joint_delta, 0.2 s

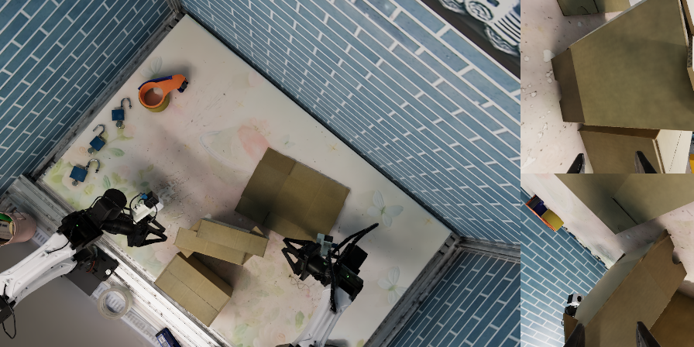R joints 0 129 104 -76 -63 30, 405 -157 126, -9 89 -45, -64 -39 -66, 35. L joints -8 56 27 -22 49 -20, 212 146 128, 29 -80 -52, -27 -59 76, 36. Camera 445 -27 1355, 6 5 -100, 62 -79 0

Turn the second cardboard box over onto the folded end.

R530570622411545540501 L416438442578405631499
